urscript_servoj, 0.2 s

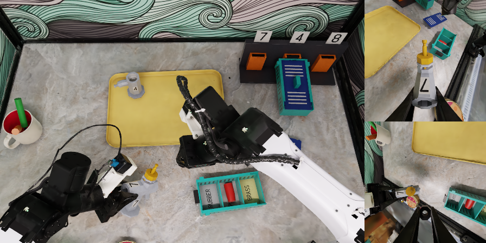R joints 43 94 88 -62 -20 33, 234 -6 213, 4 49 -87, 26 -85 -47, 22. L joints -27 49 35 -38 27 12, 174 126 151, 28 -66 -70, -80 -56 22, 36. Camera 3 2 901, 43 -1 -90, 0 -100 0
servoj([0.7453, 1.6380, 1.5301, -1.0799, -0.3545, 0.5677]) # right
rq_move(196) # right
servoj([-0.4718, 0.8516, 0.6094, -0.6638, 0.4759, 0.2142]) # left
rq_move(157) # left

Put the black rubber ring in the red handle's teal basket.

servoj([0.7609, 1.5664, 1.4226, -1.1779, -0.2379, 0.5746]) # right
rq_move(255) # right
rq_move(255) # left
